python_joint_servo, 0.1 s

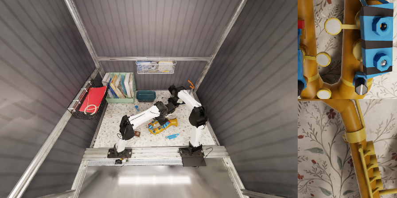R joints 17 117 109 -79 -2 90, 384 -177 147, 4 5 -100, -95 -31 -5, 50. L joints -60 116 115 -83 -3 -5, 204 -49 180, 8 -8 -99, -82 -58 -2, 30. Camera -125 54 897, 63 0 -77, -1 -100 -1
right.servo_j([0.298, 2.035, 1.902, -1.374, -0.037, 1.572])
right.gripper.move(0.050)
left.servo_j([-1.055, 2.017, 2.004, -1.443, -0.051, -0.088])
left.gripper.move(0.030)

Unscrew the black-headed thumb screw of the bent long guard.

left.servo_j([-1.082, 2.059, 2.061, -1.537, -0.034, -0.084])
